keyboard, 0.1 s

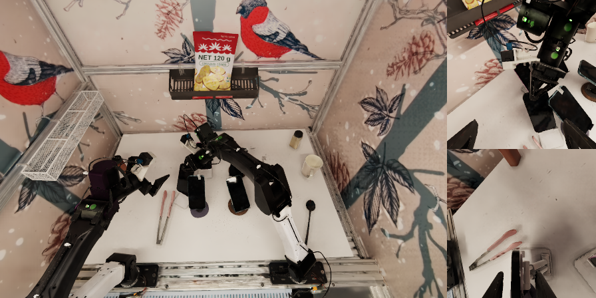R -167 733 498, -71 70 0, 47 47 74, 34. L -246 612 411, 53 37 77, 73 26 -63, 92. Camera 902, -1 78 63, 100 2 0

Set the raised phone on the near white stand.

R> d8 r11 s2 i1 e1 j1 z42
